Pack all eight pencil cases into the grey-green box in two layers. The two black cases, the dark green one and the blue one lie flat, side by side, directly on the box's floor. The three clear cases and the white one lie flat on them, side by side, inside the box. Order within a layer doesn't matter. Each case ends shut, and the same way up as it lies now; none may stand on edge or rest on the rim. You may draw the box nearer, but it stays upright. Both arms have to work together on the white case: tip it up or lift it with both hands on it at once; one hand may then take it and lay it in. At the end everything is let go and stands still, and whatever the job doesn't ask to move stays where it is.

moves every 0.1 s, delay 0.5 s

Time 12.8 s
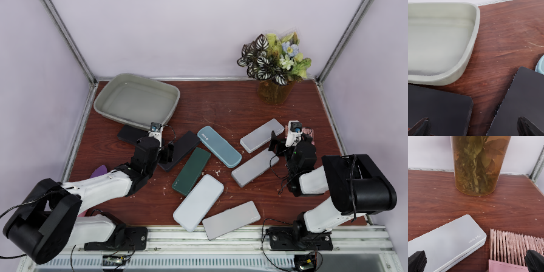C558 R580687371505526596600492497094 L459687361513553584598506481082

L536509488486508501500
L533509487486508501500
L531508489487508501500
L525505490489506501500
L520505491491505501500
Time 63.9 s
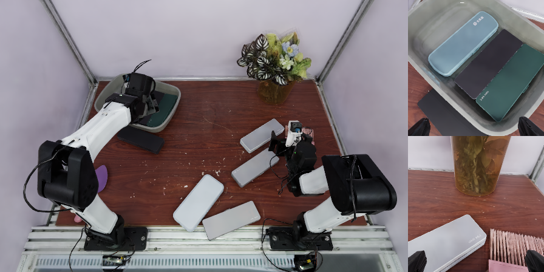C558 R580687371505526596600492497094 L439668386477576560592497539084

L505529486500467501500
L503530484500467501500
L497519490501474502500
L497516491502476502500
L498514492502478502500
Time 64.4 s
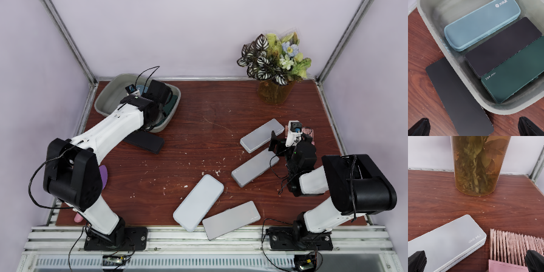C558 R580687371505526596600492497094 L443671377465578552581498558084

L500516492501479503500
L499514493500484503500
L495513495500488504500
L493510497500491504500
L493511499499493504500
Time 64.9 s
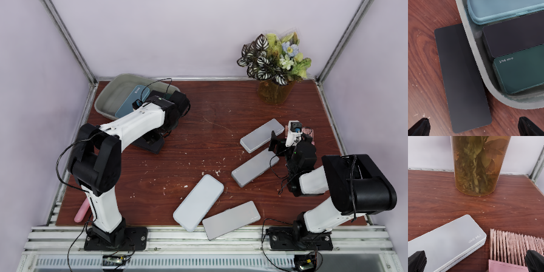C558 R580687371505526596600492497094 L449683372454581537560498580084

L493513499498495504500
L493513499498495504500
L494513499498496504500
L494515499497496504500
L495514498497497504500
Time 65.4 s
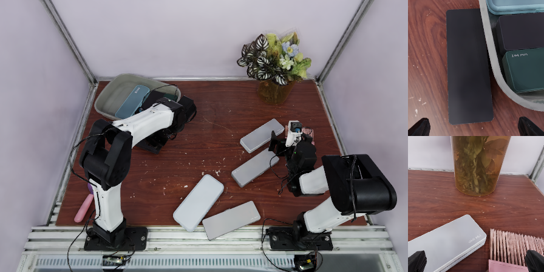C558 R580687371505526596600492497094 L452688369449581530545495589084

L494512499497497504500
L494509499498498504500
L493508499498498504500
L493508499497498504500
L493507499497498504500
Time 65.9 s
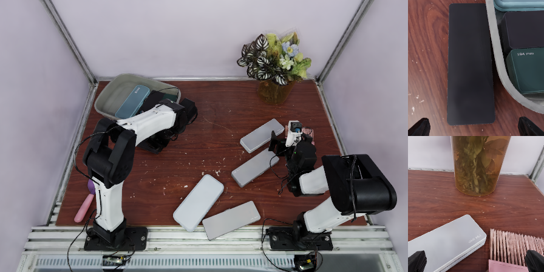C558 R580687371505526596600492497094 L452691369448581528542495591084

L493507499497499504500
L493505500497499504500
L494500500499499503500
L495498500
L497496501
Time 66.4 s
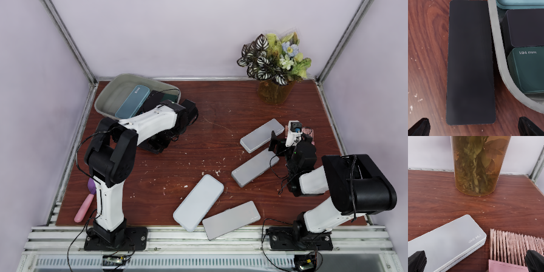C558 R580687371505526596600492497094 L452692369448581528541495591084

L498497502
L499497502
L499498502
hold
hold
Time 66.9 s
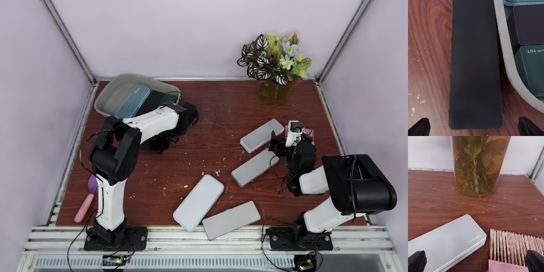C558 R580687371505526596600492497094 L451695368445580525540499591084

hold
hold
L500509500
L500516501
L499522500
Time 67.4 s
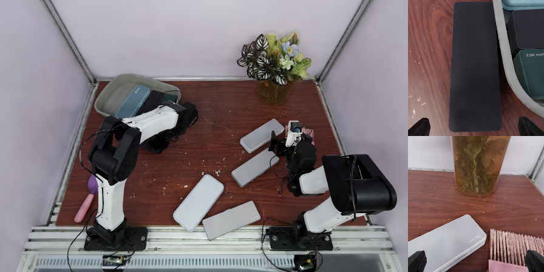C558 R580687371505526596600492497094 L451694369445579526540498592084

L499521499
L499520499
L500517500
L500517499
L499517499
L499517499
L499516499
L499516498
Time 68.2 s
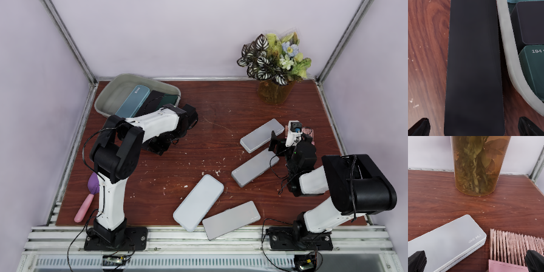C558 R580687371505526596600492497094 L451698369445579526540498592084

L499513498
L499510498
L499508498
L498507497
L498507497
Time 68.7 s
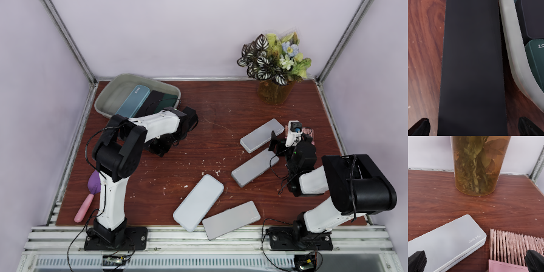C558 R580687371505526596600492497094 L451702369445579526540497592084

L498507497
L499506498
L500504499
L500502499
hold
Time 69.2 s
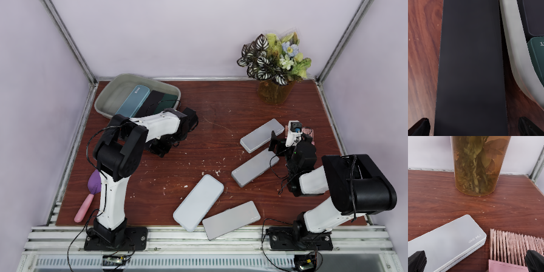C558 R580687371505526596600492497094 L451703370445579526540497592084

hold
hold
hold
L500499500500500500465
L500499500500500500465
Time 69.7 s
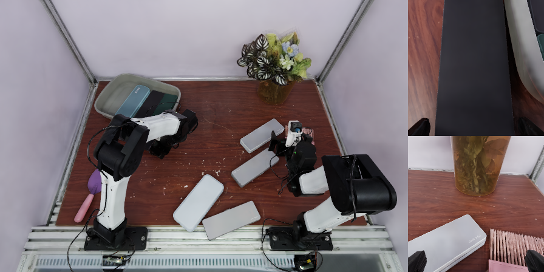C558 R580687371505526596600492497094 L451705369445579526540498592084

L500499500500500500481
L500499500500500500482
L500499500500500500482
L500499500500500500482
L500488500
L500477500
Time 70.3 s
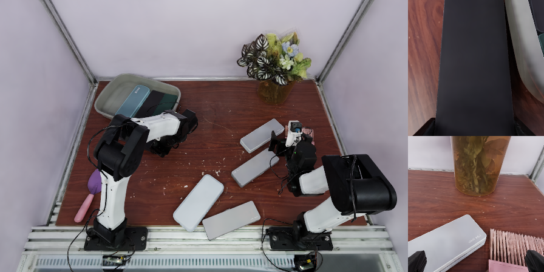C558 R580687371505526596600492497094 L451705369445579526540498592068

L493474492500504500490
L488473486501508499490
L481477479502512499490
L479484479502514498490
L480490482503516498490
L481492484504517498490
L488497491505515497490
L495502499506512497490
L502509508506508497490
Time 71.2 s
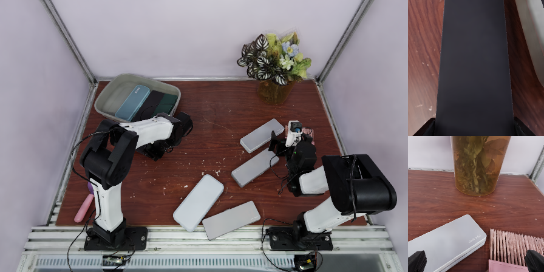C558 R580687371505526596600492497094 L445701361445580526546502589068

L506515511505505497490
L507509512506502496490
L506505510505501497490
L505501508504501497514
L504499506503501498514
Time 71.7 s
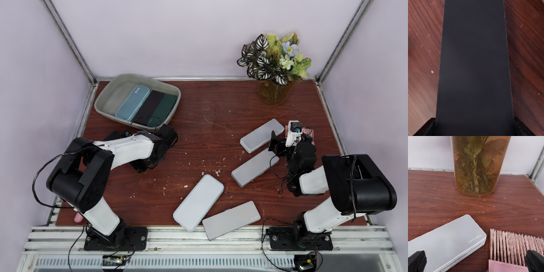C558 R580687371505526596600492497094 L436702351450580533560504580068

L503499505502500498512
L503499504
L502500503
L502500503
L502488502
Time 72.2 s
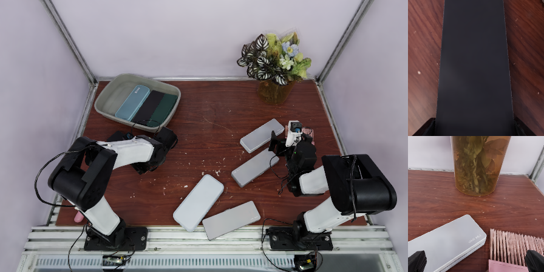C558 R580687371505526596600492497094 L437705352452579537562501578075

L501476501
L492465509500500498507
L483457517500500496507
L479468517499501496500
L484483512497503498500
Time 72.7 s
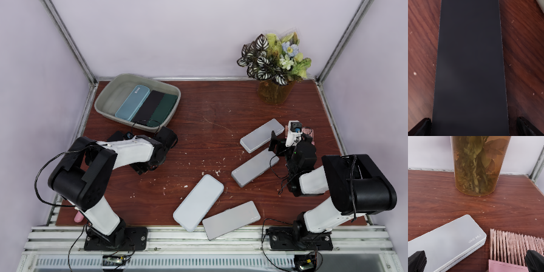C558 R580687371505526596600492497094 L437705353453579538562499578081

L492495507495504498500
L497498506496504498500
L498497508498503497500
L497498508499502498500
L498498510500502498500
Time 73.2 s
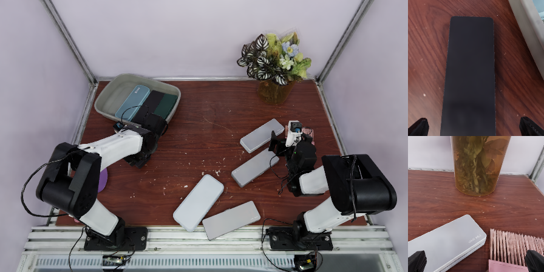C558 R580687371505526596600492497094 L431694359453580538559496581087

L499498512500502497500
L500497511501502497500
L502497510501502498500
L504497508
L505497507
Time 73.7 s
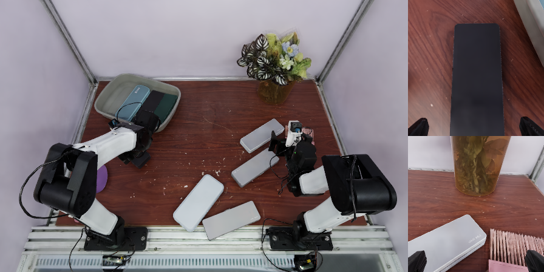C558 R580687371505526596600492497094 L427694359454582535561500579087

L505496507
L505497507
L504497506
L503499503
L502500501
